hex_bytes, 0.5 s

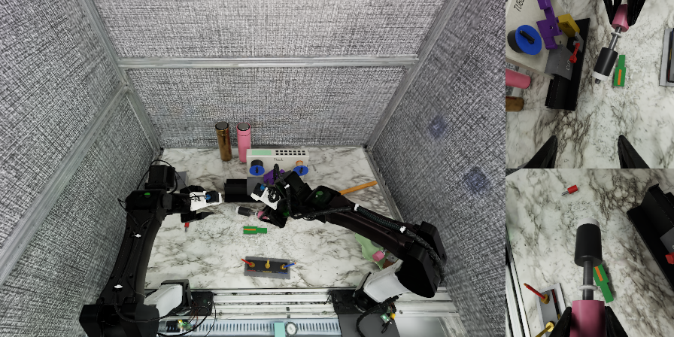R 35 700 358, -64 76 15, 40 15 91, 28. L -149 642 367, 60 71 37, 14 37 -92, 55. Camera 887, 0 78 63, 100 1 0

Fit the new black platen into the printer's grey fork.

5B47ED78642585B9D9FFF7FF7FB7F980080080065F
